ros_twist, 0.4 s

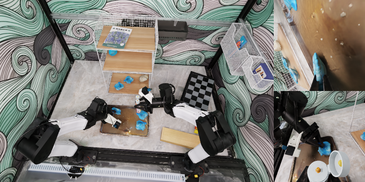R 271 -1 161, 3 95 -32, 97 -10 -20, 28. L 268 145 42, 53 -45 -72, -55 46 -70, 6. Camera -132 -21 894, 56 3 -83, 6 -100 1

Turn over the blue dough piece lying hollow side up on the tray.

right_twist: {linear: {x: 0.000, y: -0.001, z: 0.000}, angular: {x: 0.00, y: 0.00, z: 0.00}}
right_gripper: {position: 0.000}
left_twist: {linear: {x: -0.001, y: 0.000, z: 0.000}, angular: {x: 0.00, y: 0.00, z: 0.00}}
left_gripper: {position: 0.000}
